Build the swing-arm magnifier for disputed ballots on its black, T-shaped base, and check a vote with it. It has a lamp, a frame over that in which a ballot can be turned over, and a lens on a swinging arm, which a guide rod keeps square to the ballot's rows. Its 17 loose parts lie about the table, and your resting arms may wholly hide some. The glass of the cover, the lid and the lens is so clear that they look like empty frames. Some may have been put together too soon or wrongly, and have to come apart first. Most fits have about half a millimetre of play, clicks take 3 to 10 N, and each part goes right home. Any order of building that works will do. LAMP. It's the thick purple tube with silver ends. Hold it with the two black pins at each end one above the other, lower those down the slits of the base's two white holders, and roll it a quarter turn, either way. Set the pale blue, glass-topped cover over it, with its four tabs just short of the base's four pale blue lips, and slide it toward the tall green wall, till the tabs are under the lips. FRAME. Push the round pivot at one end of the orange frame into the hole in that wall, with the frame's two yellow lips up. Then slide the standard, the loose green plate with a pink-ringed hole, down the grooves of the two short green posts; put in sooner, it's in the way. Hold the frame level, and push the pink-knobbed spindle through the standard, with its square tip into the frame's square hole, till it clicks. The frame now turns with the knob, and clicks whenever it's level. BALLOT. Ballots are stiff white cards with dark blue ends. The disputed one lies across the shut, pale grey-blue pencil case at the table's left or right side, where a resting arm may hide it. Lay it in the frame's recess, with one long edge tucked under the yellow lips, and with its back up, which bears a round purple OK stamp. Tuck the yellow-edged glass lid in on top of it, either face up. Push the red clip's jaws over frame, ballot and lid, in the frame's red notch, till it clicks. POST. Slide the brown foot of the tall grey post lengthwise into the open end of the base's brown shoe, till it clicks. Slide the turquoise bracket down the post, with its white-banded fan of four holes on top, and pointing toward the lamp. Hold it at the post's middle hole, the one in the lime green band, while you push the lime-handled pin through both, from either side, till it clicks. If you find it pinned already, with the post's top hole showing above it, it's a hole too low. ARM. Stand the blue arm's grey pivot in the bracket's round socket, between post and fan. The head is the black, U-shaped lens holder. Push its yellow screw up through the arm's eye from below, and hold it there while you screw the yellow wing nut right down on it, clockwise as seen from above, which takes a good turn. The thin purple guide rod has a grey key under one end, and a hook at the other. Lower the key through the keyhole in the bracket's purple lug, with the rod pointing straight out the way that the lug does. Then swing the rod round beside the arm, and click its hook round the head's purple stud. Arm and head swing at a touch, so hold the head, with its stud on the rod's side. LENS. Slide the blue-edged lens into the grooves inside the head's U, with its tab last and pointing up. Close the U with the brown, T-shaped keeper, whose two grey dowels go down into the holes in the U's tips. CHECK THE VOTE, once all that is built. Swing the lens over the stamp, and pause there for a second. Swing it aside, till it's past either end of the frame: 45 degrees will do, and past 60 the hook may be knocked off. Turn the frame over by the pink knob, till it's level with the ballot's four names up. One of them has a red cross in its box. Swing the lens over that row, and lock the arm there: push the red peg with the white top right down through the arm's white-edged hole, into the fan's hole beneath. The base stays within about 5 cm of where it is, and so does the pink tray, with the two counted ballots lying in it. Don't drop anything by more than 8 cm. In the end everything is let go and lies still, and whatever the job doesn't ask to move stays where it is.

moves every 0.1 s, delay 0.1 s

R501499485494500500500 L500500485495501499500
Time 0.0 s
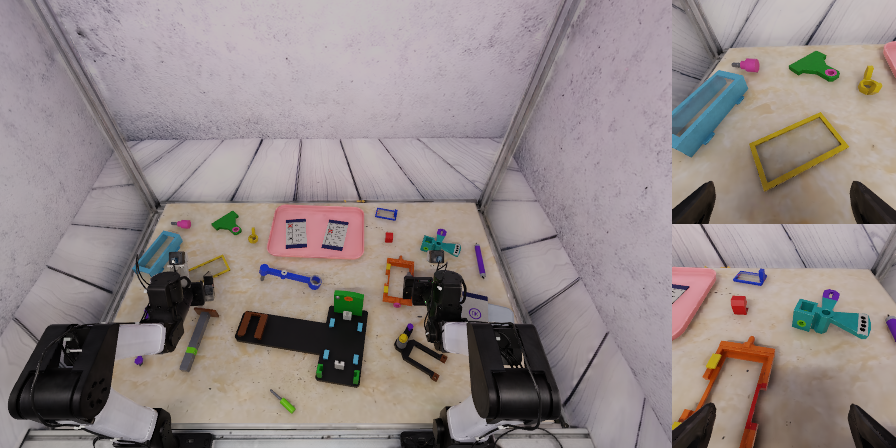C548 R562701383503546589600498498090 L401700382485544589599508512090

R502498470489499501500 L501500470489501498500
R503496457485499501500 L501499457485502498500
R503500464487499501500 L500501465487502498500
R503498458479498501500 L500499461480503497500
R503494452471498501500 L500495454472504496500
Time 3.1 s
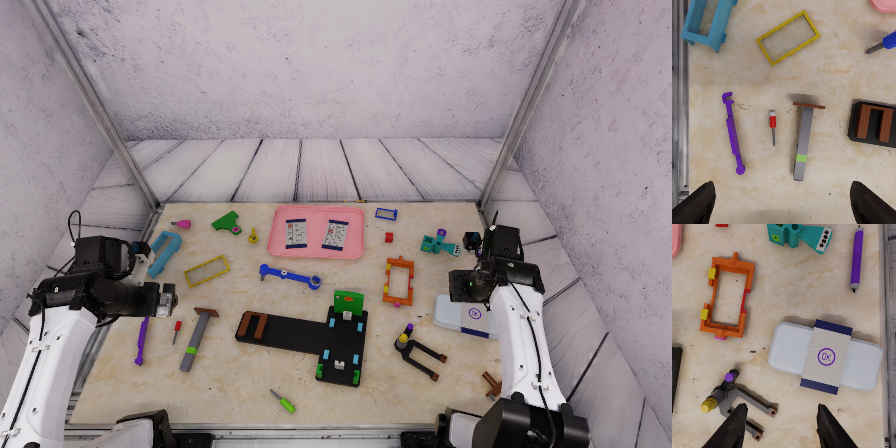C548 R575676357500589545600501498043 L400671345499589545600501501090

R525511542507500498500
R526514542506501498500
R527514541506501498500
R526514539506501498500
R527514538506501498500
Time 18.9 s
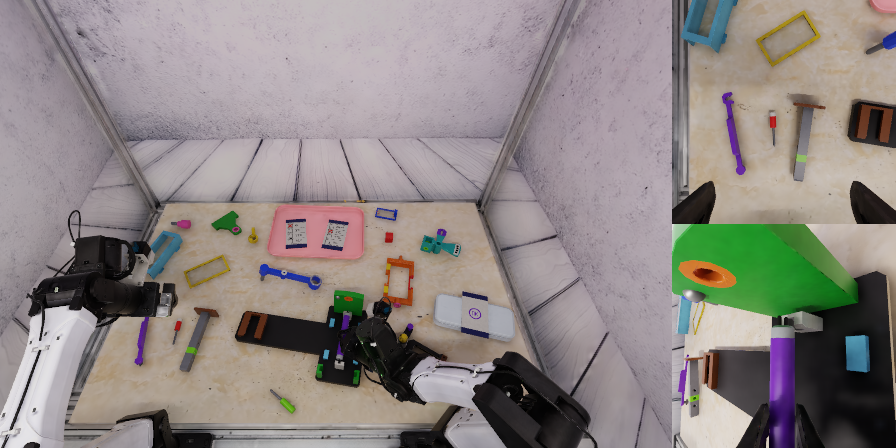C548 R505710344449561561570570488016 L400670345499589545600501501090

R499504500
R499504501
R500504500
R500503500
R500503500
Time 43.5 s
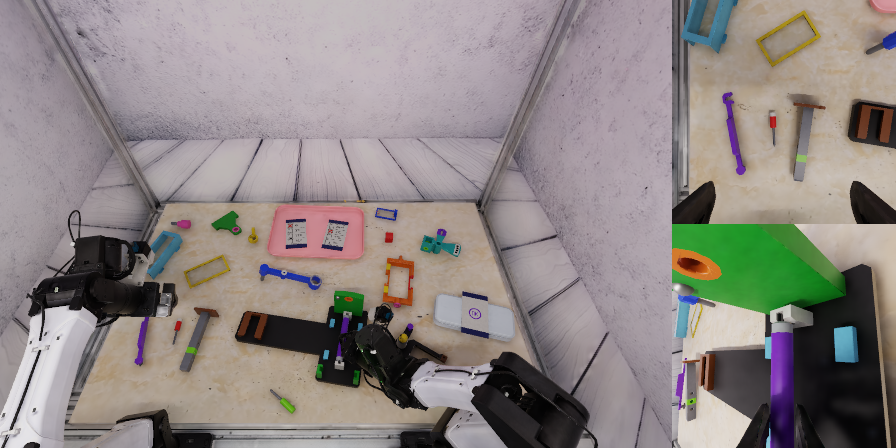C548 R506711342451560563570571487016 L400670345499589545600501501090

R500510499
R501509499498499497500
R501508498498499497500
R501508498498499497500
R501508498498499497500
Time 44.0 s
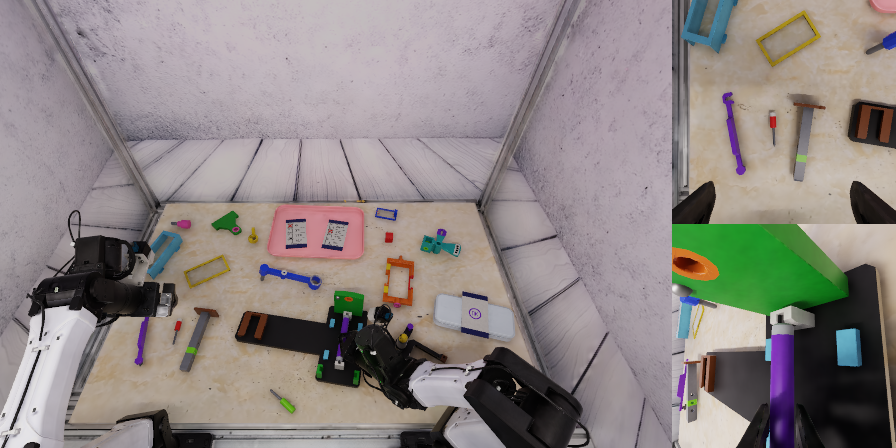C548 R505712343450559564569571487016 L400670345499589545600501501090

R501508498498499497500
R501508498498499497500
R501508498498499497500
R509520490494499492500
R514529485491499489500
R516532483490499487500
R521538479488499485500
R525543476486500483500
R529546474484500482500
R528544474485500482500
R529545472484499482500
R530546471484499481500
R533548470483499481500
R533550467482499480500
R535552465481499479500
R537554464481499479500
R537554464481499479500
R536554464481499479500
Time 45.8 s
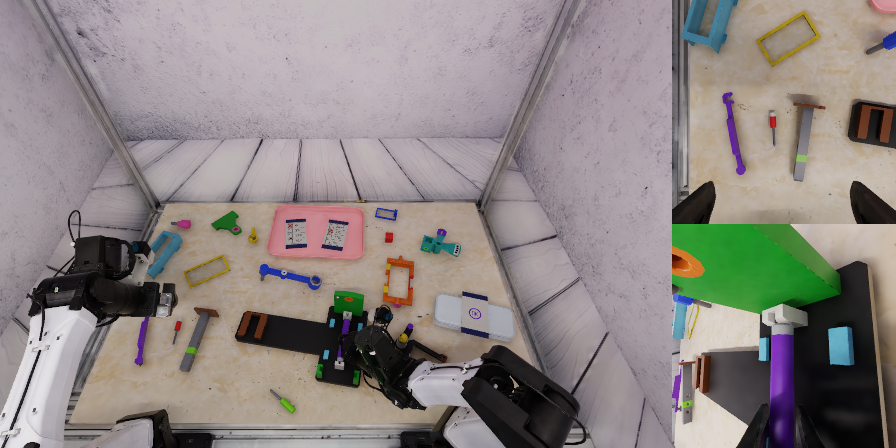C548 R506713343452560563570570486016 L400670345499589545600501501090

R536554464481499478500
R536554464480499478500
R537553464480499478500
R537554465480499478500
R536554464480499478500
R536553464481499478500
R536553464480499478500
R537554464480499478500
R537554465480499478500
R536553464481499478500
R536553464480499478500
R500500500500500500500
R500500500
R501503498
R502504498
R502504498
R502504498
R502504497
R502504498
R502504498
R507515492495499495500
R512524485491498491500
R512525485491498491500
R515531480488498489500
R519537477486498487500
R522541474485498485500
R522540475485498486500
R524542472484498485500
R526544471483499484500
R527546469482499483500
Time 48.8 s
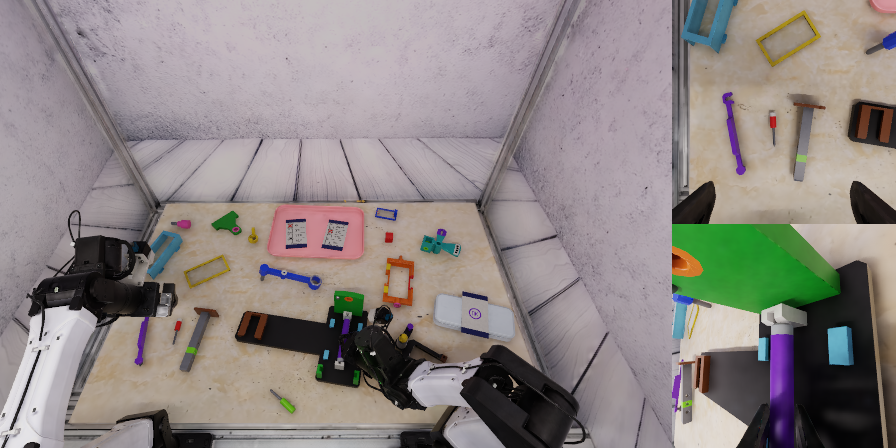C548 R506713343451560563570570487016 L400670345499589545600501501090

R529548468482499482500
R532550467481499481500
R533552466480499480500
R534554464479499480500
R534554464479499480500
R534554464479499480500
R534554464479499480500
R534554464479499480500
R534554464480499480500
R534554464480499480500
R534554464479499480500
R534553464479499480500
R533553464479499480500
R534554464479499480500
R534554464479499480500
R534553464479499480500
R534554464480499480500
R534554464480499480500
R534553464479499480500
R534554464479499480500
R534553464479499480500
R534554464479499480500
R534553464480499480500
R534554464480499480500
R534554464479499480500
R500500500500500500500
hold
R501503499
R502504498
R502504498
R502504498
R502504498
R502504498
R502504498
R502504498499500499514
R502504498499500499510
R502503498499500499505
R502503499
R501502499
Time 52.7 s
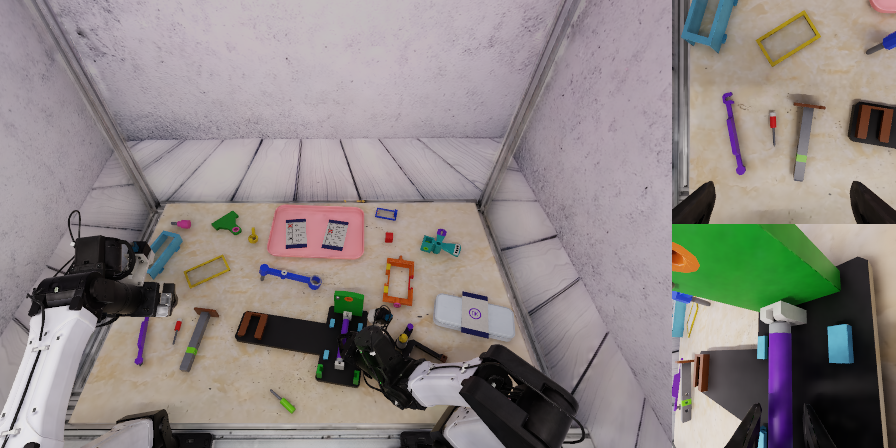C548 R506714342451561563570570487026 L400670345499589545600501501090

R501502499
hold
R505496494
R509489489
R508489489
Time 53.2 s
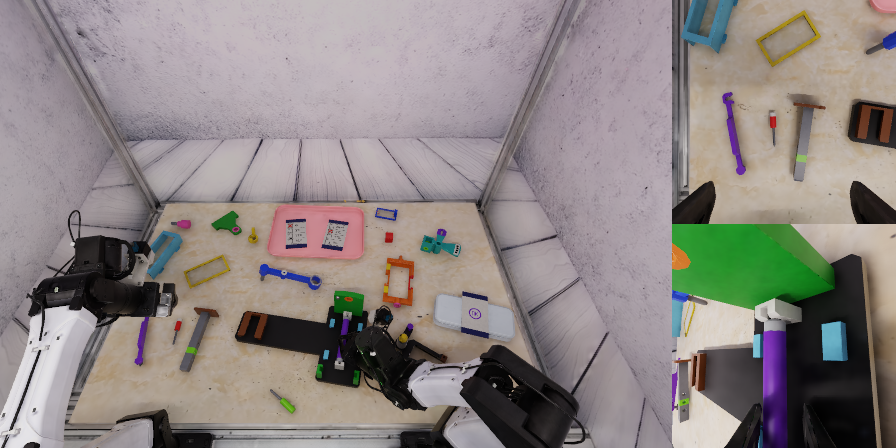C548 R507714341451561562570570486026 L400670345499589545600501501090

R506494493
R503502497
R502503498
hold
hold
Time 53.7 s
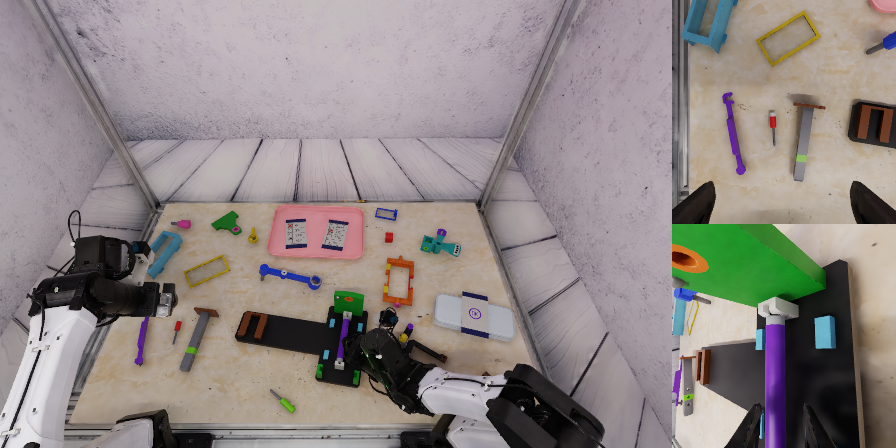C548 R509712339452562562570570486026 L400670345499589545600501501090

hold
R499498500
R499498500
R499498500
R499498501
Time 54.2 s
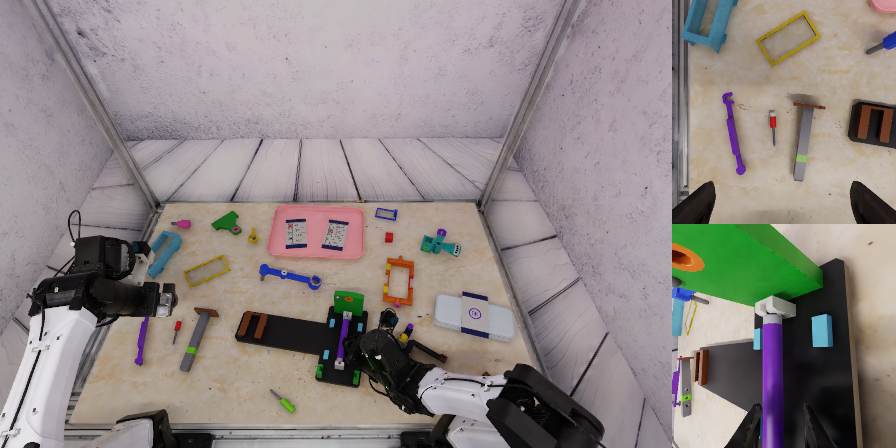C548 R509712339452562562571569485026 L400670345499589545600501501090

R499498501
R499498500
R499498500
R499498501
R500498501
R500498501
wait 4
R507493494499497502500
R514485488497494503500
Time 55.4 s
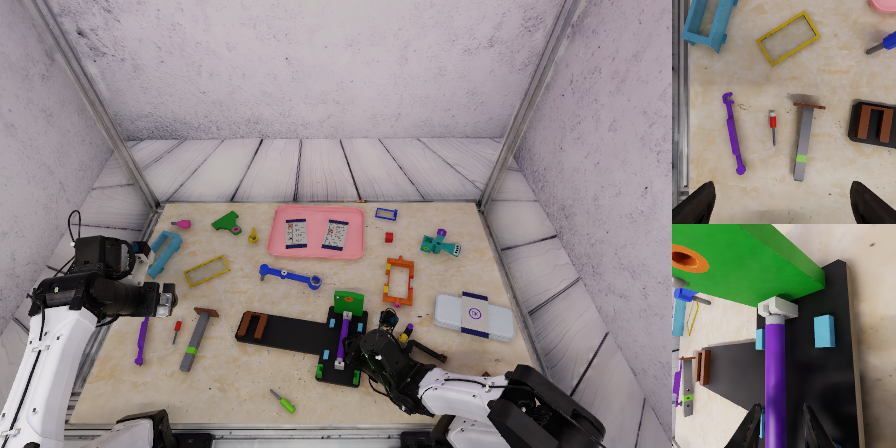C548 R509711339452561563570570486026 L400670345499589545600501501090

R511489490497495503500
R505503493496495500500
R498518494494495496500
R497518498496496497500
R496508501
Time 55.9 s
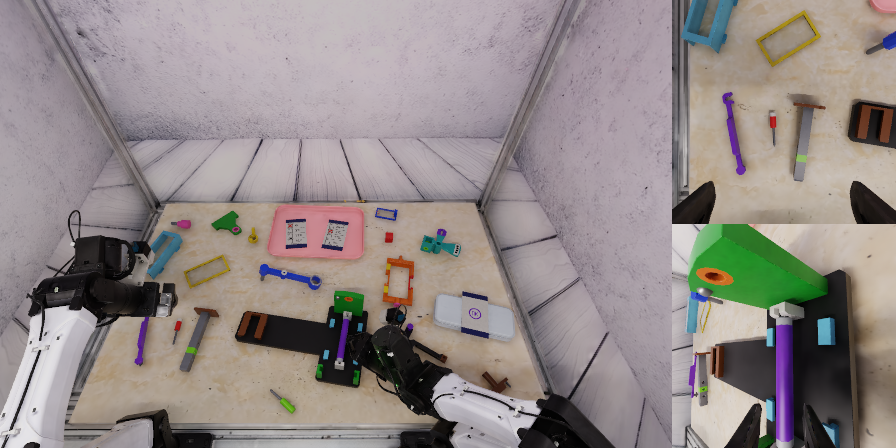C548 R511708338448560560568572486026 L400670345499589545600501501090

R496501503
R497499502
R498500501
hold
hold
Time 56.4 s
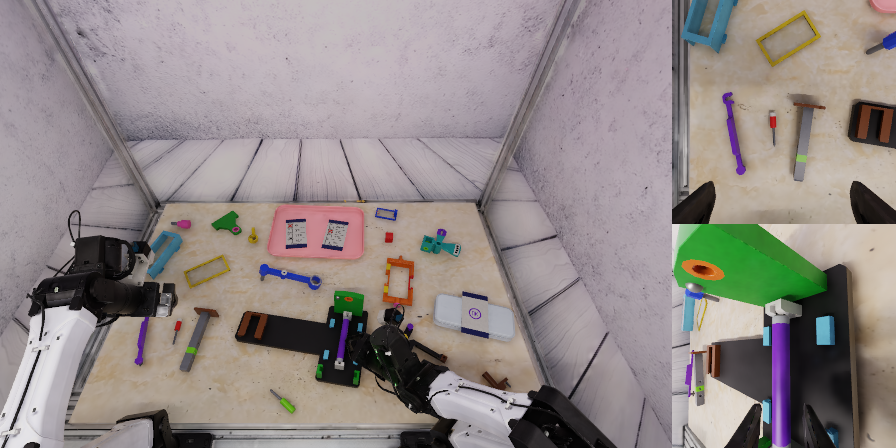C548 R510709339447560560568572487026 L400670345499589545600501501090

hold
hold
hold
hold
hold
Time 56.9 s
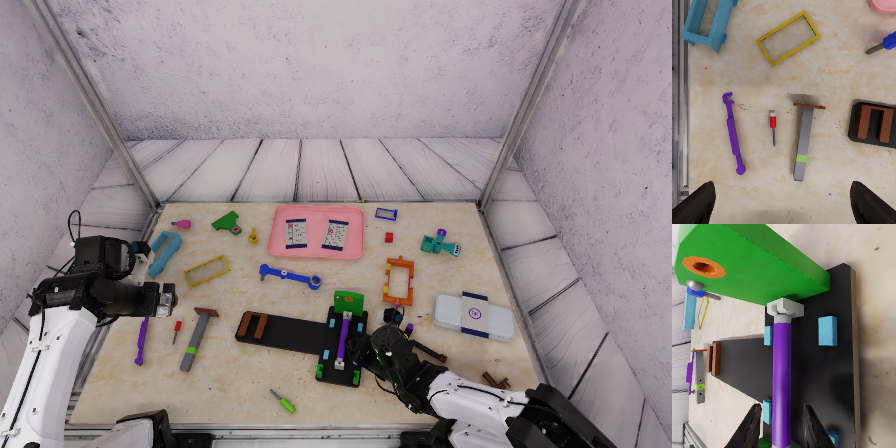C548 R510709339446560560568573489026 L400670345499589545600501501090

hold
R494502505501501501500
R489503509
R485502512502500502500
R484494515505501504500
R484486514506501506500
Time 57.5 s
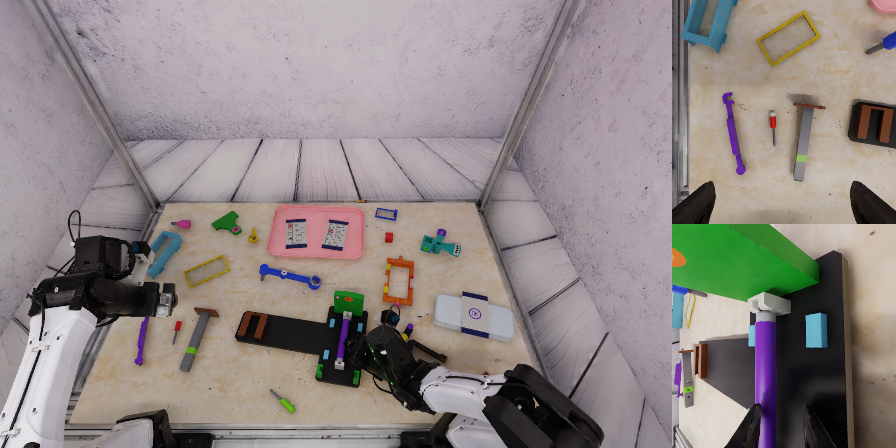C548 R509714340448562558570571487026 L400670345499589545600501501090

R486488512505500505500
R487493508502499503500
R489496506
R490497506500499502500
R492500504
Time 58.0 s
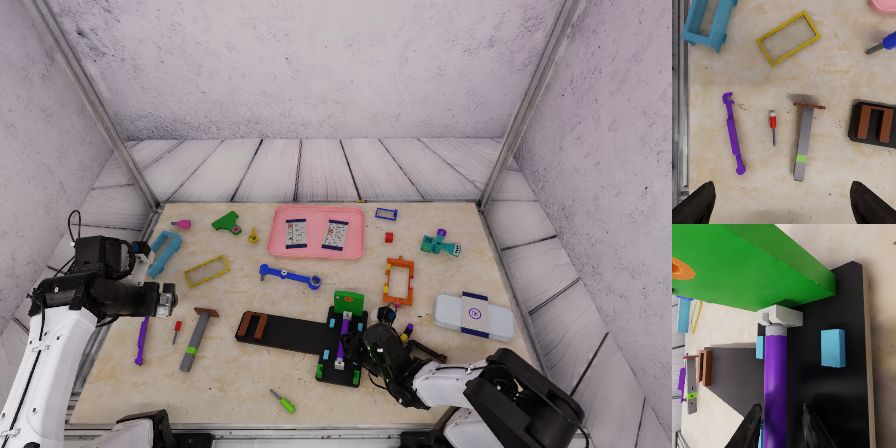C548 R507714342447560560568572488026 L400670345499589545600501501090

R493501504500499501500
R494500504
R495499502
R496499501
R496500500
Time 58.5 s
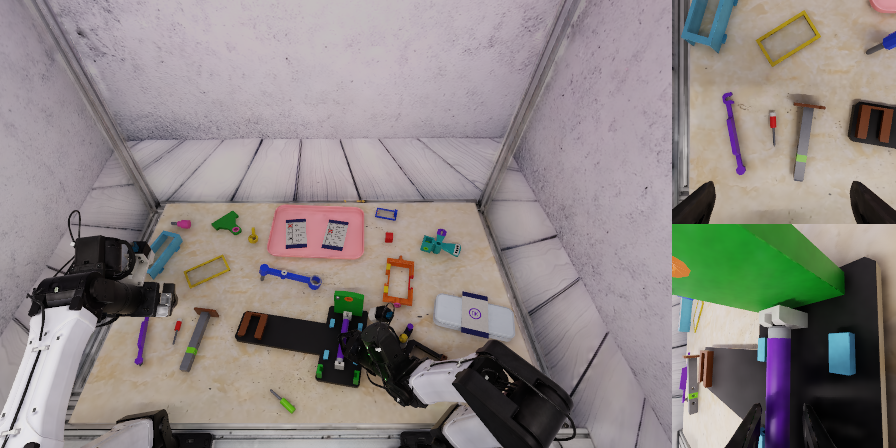C548 R506714343446559560567573489026 L400670345499589545600501501090

R497500501
R497500501
R497500501
R498500500
hold
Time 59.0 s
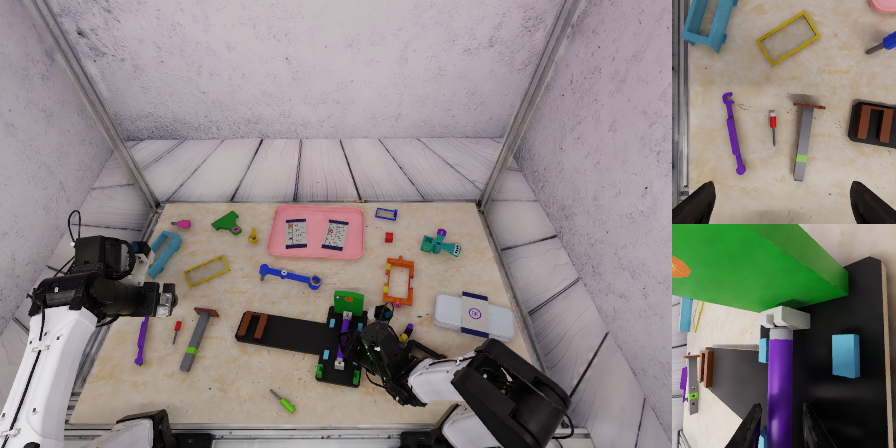C548 R505714344446559560567573489026 L400670345499589545600501501090

hold
hold
R500499500499500499474
R500500500500501499474
R501500499500501499485
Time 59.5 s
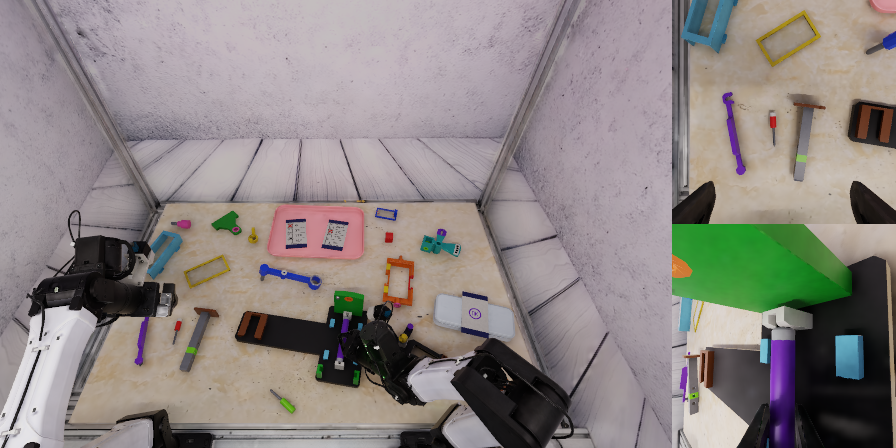C548 R505714344446559559568573489016 L400670345499589545600501501090

R501500500500501500485
R501500500500501500485
hold
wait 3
R507512493496500496490
R512523486492499493490
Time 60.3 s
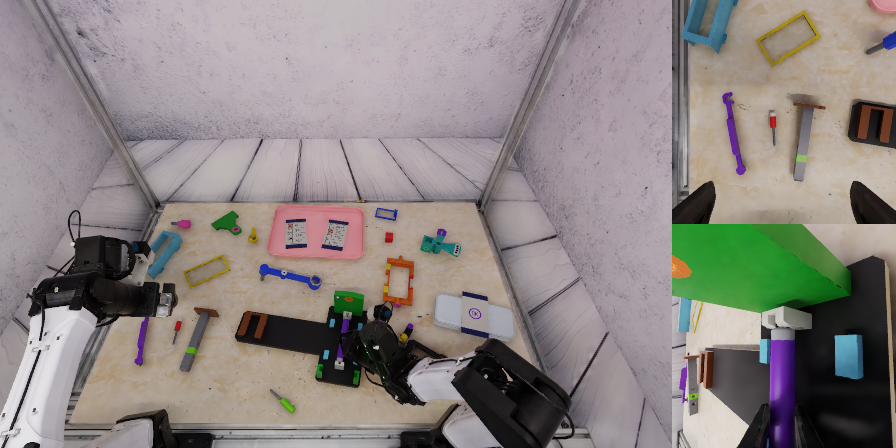C548 R505714344446560559568573489015 L400670345499589545600501501090

R518526484490499484490
R523528481489499476490
R523527482488499469490
R524528482487499464490
R523526483487498464490
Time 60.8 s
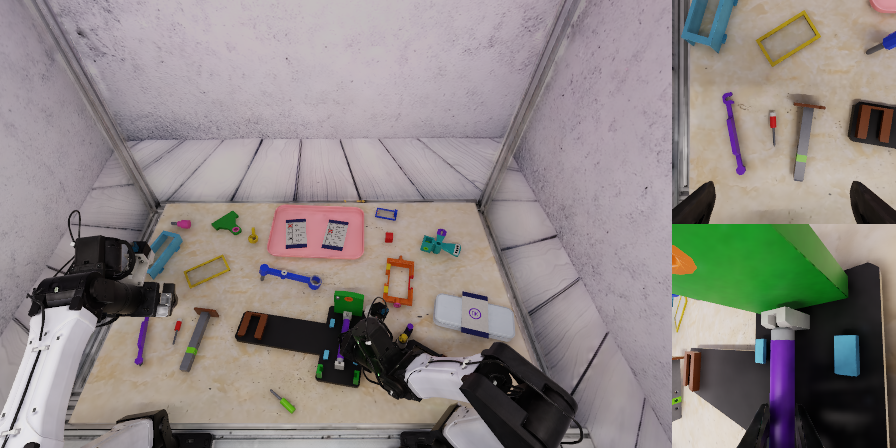C548 R505714344454567558576563487016 L400670345499589545600501501090

R523524483487498464490
R523522484488498466490
R523520485489498467490
R522518485489499468490
R521517486489499468490
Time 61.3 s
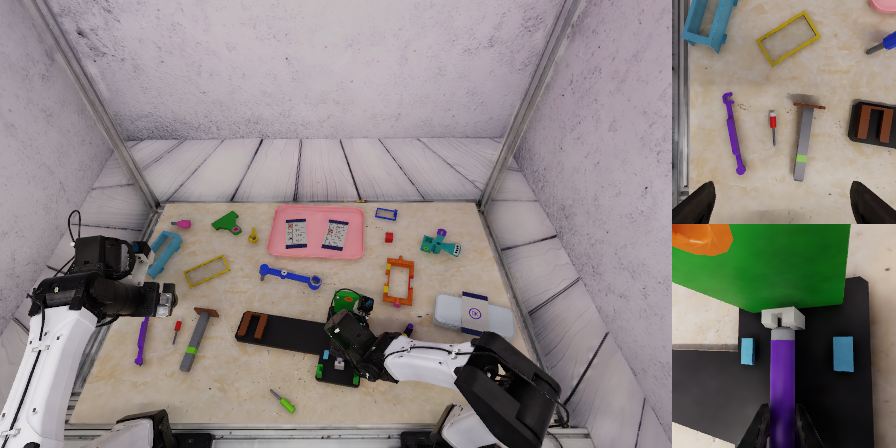C548 R505714344478581554592535484016 L400670345499589545600501501090

R520515487489499469490
R520514487490499470490
R519512487490499471490
R517511488490499471490
R516510489490500471490
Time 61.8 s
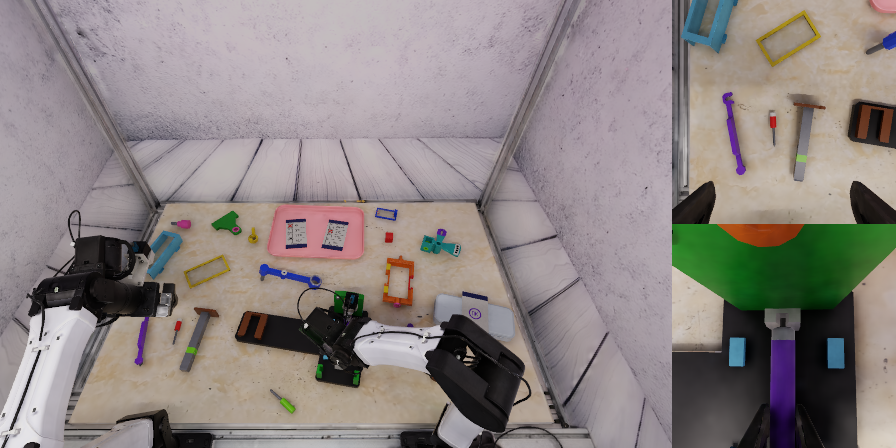C548 R506714344503587550598506484016 L400670345499589545600501501090

R515509490490500472490
R514508490491500473490
R513507490491500473490
R512507491491500473490
R511506492491500473490
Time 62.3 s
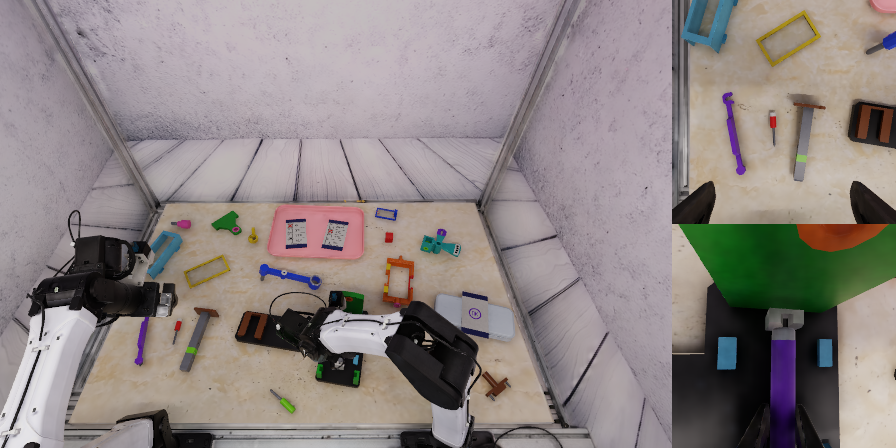C548 R506714344529584545596475484016 L400670345499589545600501501090

R510506492492501474490
R509506492492501475490
R509506493492501475490
R508506493492501475490
R507505495493501476490
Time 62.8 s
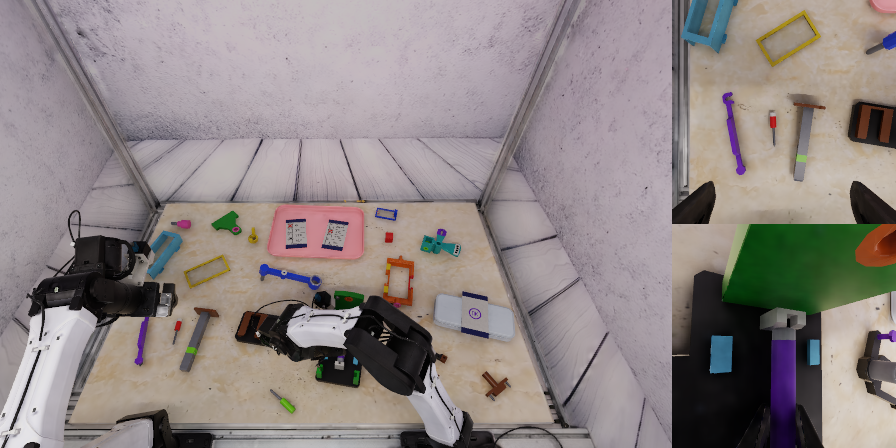C548 R506714344553574541584447486016 L400670345499589545600501501090

R505505496494501476490
R503503497496501484490
R501502499497501491490
R501502500499500497490
R501503500
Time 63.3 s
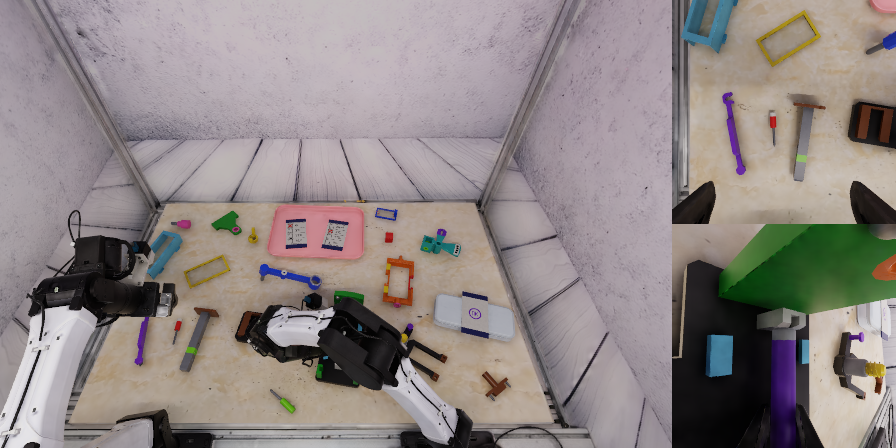C548 R506714344567563539572431488016 L400670345499589545600501501090

R501503500
R501503500
R501503500
R501503500
R501503500
R501503500
R501503500
R501503500
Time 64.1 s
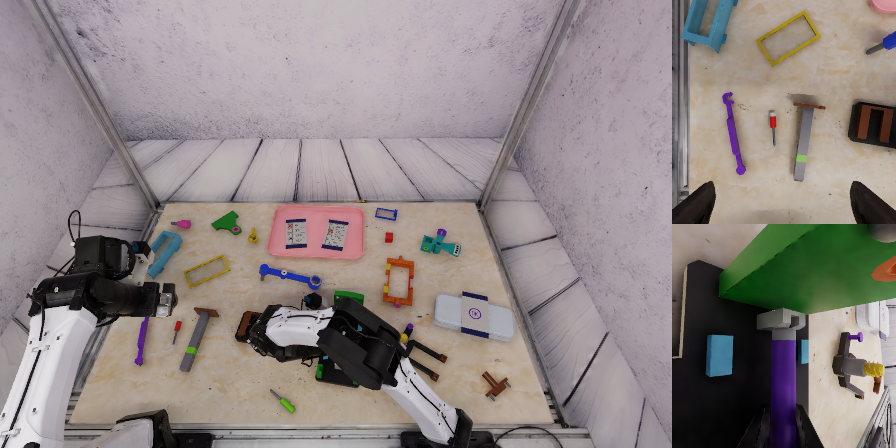C548 R506714344568563538571431488016 L400670345499589545600501501090

R501503500
R500502500
R500502500
R500502500
R500502500
R500502500
R500502500
R500502500500500500514
R500502500500500500511
R500502500500501500510
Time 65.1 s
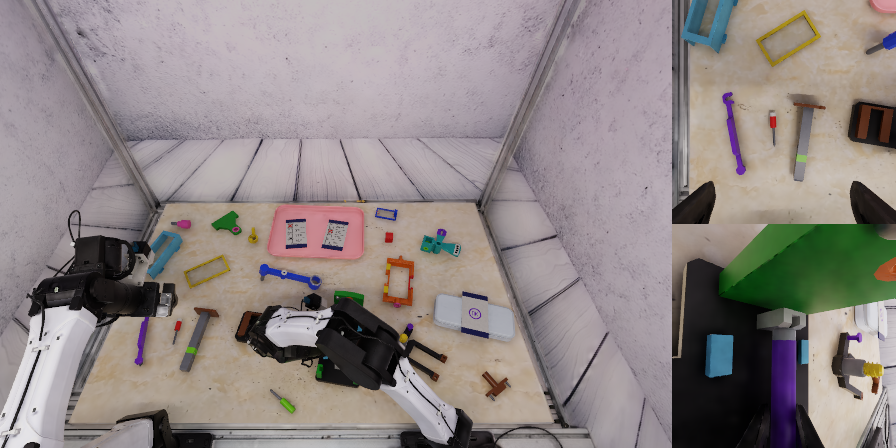C548 R506714344568562539570430489021 L400670345499589545600501501090

hold
hold
hold
R498497493498501499500
R495493488497501498500
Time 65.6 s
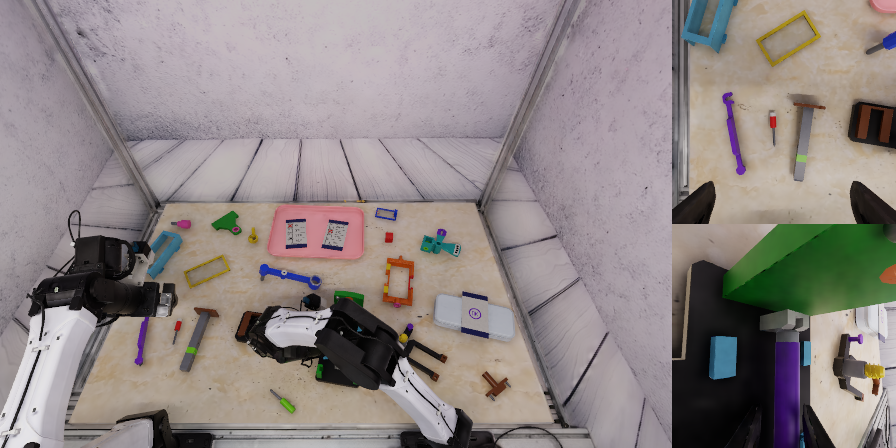C548 R506714344568562539570430489026 L400670345499589545600501501090

R491489486497502498500
R489484484497501497500
R488487490500501507500
R489490497502501515500
R496490500504501522500
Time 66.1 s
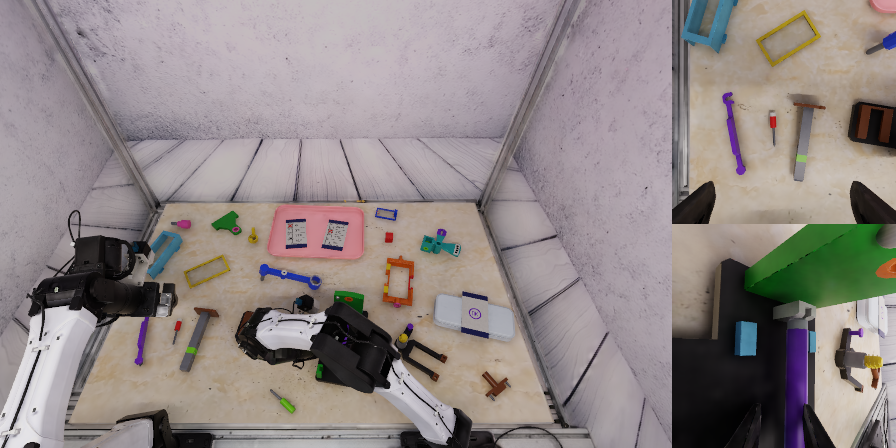C548 R501713342567564538572431490026 L400670345499589545600501501090

R499484501505500527500
R501483501505500530500
R501484502505500530500
R501486503505500530500
R500487502506499529500
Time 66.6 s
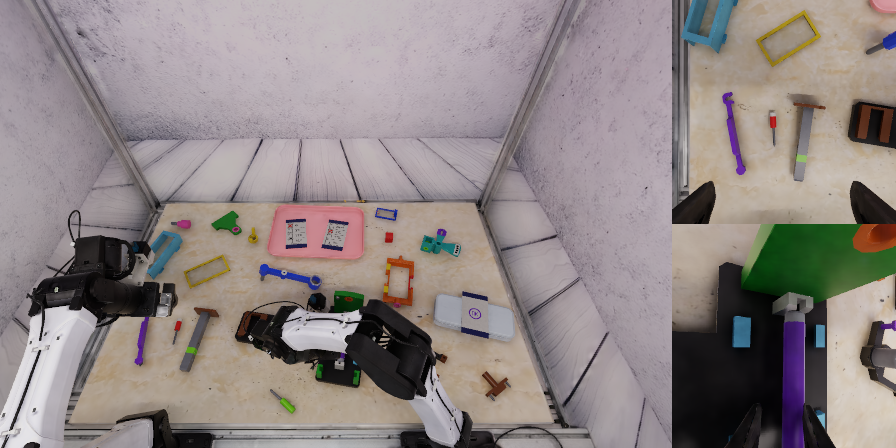C548 R503711340545579541589456486026 L400670345499589545600501501090

R498489503505499522500
R497489503505499519500
R498489503504499518500
R504490501504499516500
R504485501505499518500
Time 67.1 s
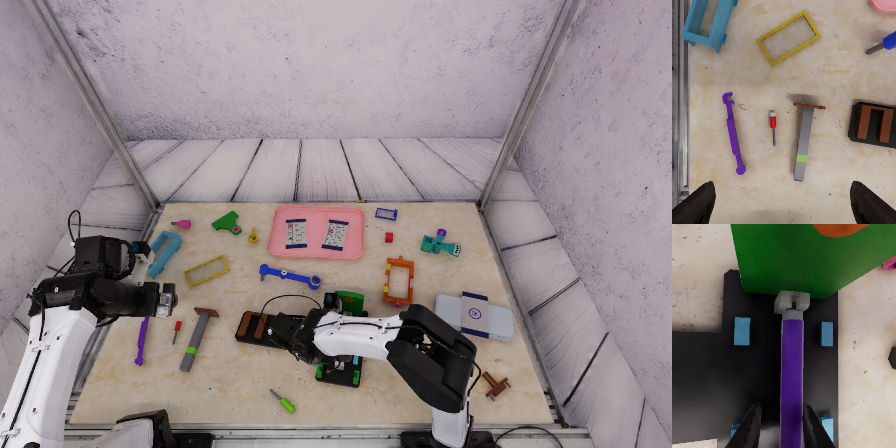C548 R504711340525586544597480485026 L400670345499589545600501501090

R502483502506499519500
R501484502505499517500
R499486503504499512500
R497489503503499508500
R498492502503499504500
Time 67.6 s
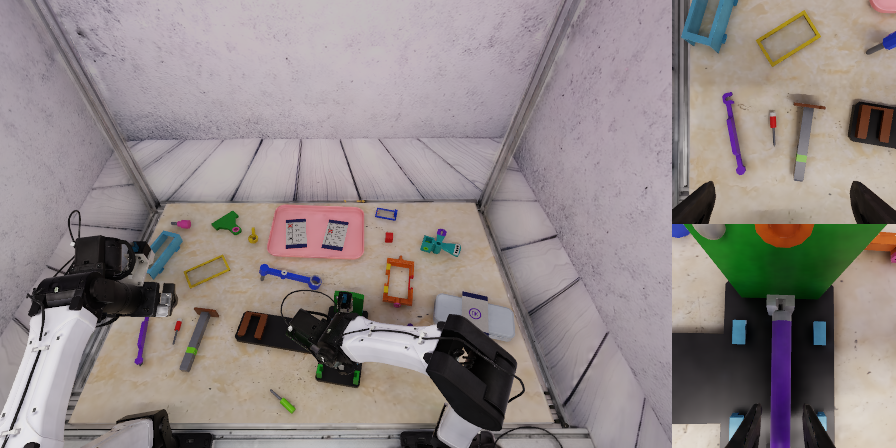C548 R505708340511588547599497484026 L400670345499589545600501501090

R501492501502499503500
R503492501
R503492501
R502494501
R501497501
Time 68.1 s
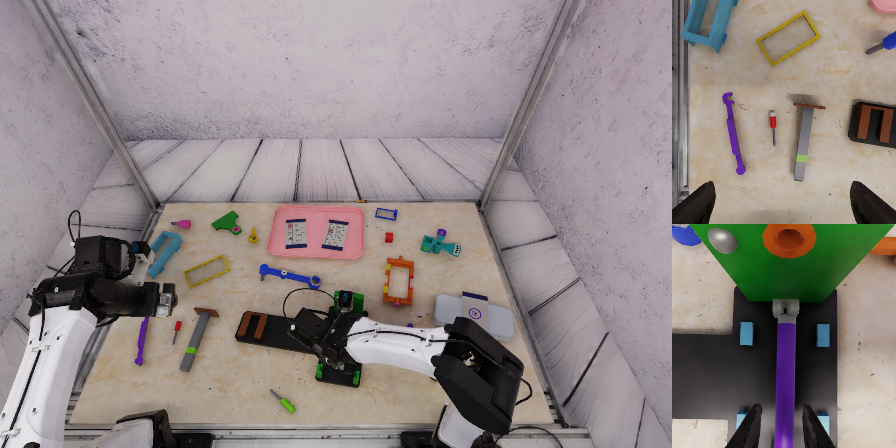C548 R505707340507587548599500485026 L400670345499589545600501501090

hold
hold
hold
R499496499500501508500
R497490499500502517500
R498485499500503524500
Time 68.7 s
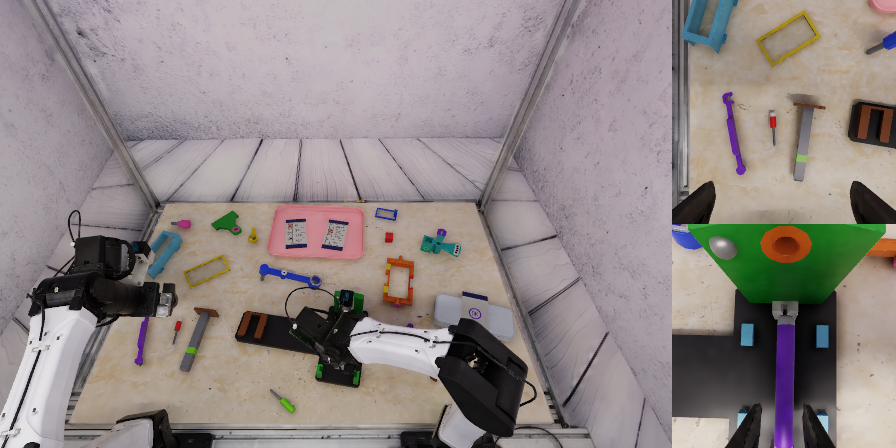C548 R506706340505587548599503484026 L400670345499589545600501501090

R495481500501503527500
R494484500502502528500
R492488499503501528500
R492492500504500528500
R489493503506499529500
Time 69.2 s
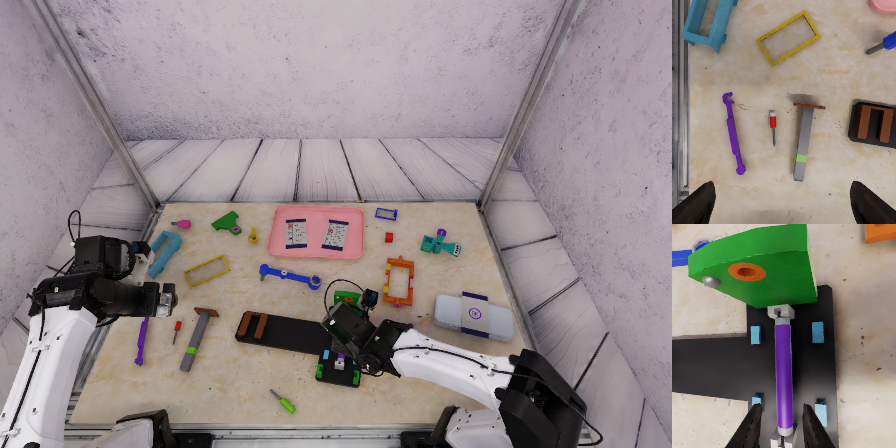C548 R509701339481584550593533480026 L400670345499589545600501501090

R491497503508498529500
R492500503509498528500
R493501502510497526500
R492498503510497523500
R491494504510496520500
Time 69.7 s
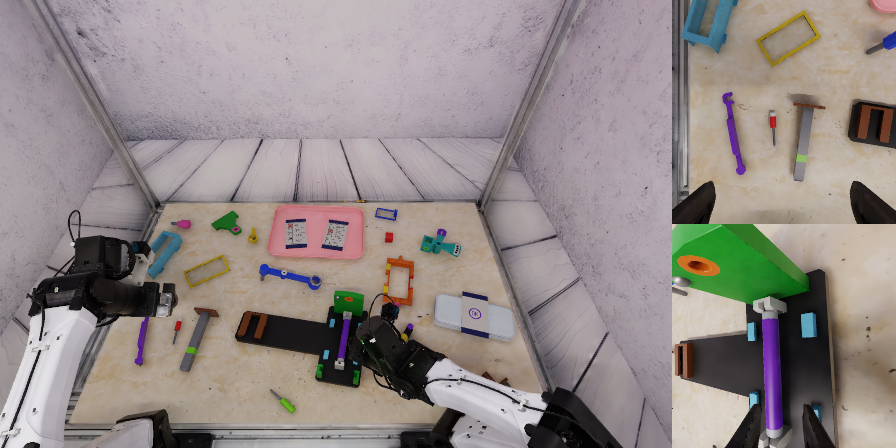C548 R513707337460573555580557481026 L400670345499589545600501501090

R488489505509496516500
R486489508507496511500
R485490509506497508500
R487495509504498505500
R490500507503499504500
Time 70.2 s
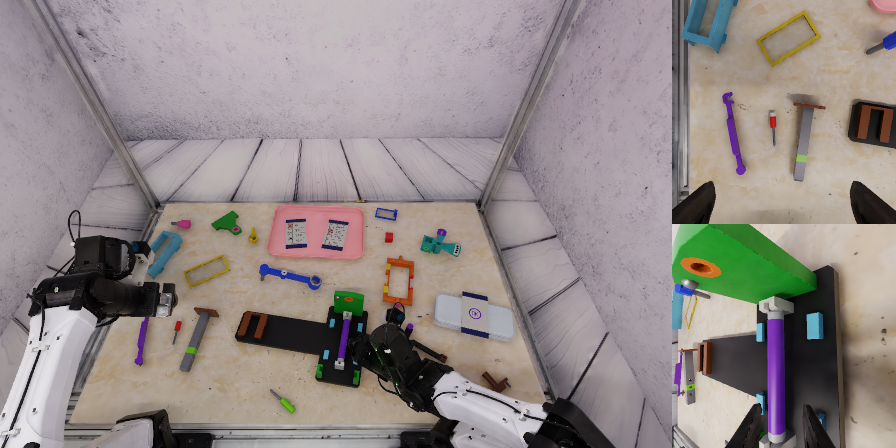C548 R512708337451565558572568486026 L400670345499589545600501501090

R491502507502499503500
R492501507502499503500
R492498506502499503500
R493495505503499503500
R493495504503498503500
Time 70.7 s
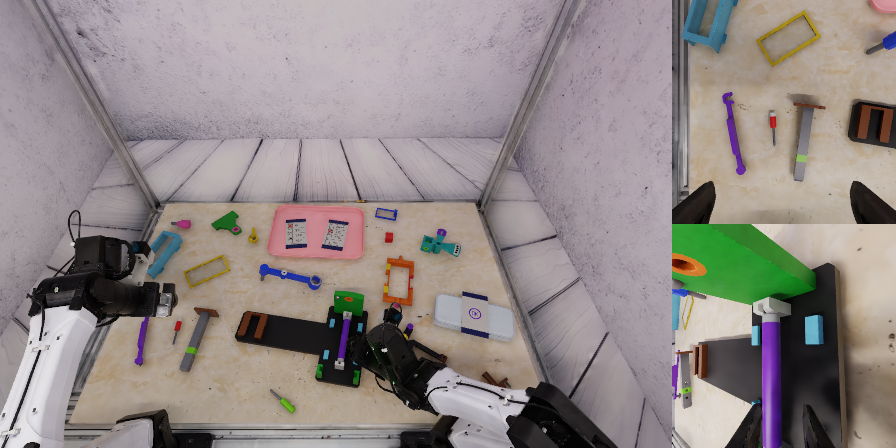C548 R511710338451565558572568485026 L400670345499589545600501501090

R494496503502498503500
R495497502502499502500
R495497502
R496497502
R497498501
